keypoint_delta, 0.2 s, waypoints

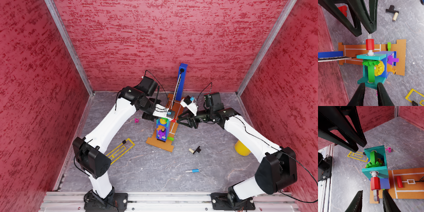R 113 647 450, -86 49 17, 33 25 91, 28. L 11 622 458, 48 84 24, -33 42 -84, 18. Camera 893, 1 77 64, 100 -1 0

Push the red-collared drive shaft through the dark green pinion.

R483507500507515509508505511 L500500500502498504499502496
